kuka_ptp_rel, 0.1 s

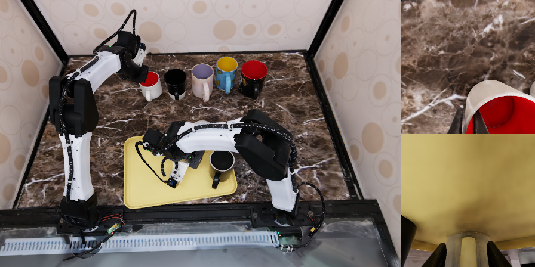R joints 66 112 76 -57 25 -84, 203 -21 41, 36 -21 -91, 49 87 0, 46. L joints -13 132 112 -43 1 3, 542 182 69, 44 -11 -89, -27 -96 -1, 10. Camera -167 -45 821, 51 -1 -86, -3 -100 -1

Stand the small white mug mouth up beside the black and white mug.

R: PTP_REL {A1 0.03, A2 -0.25, A3 -0.20, A4 0.20, A5 0.05, A6 0.00}
R: GRIP(45.6)
L: GRIP(0.0)
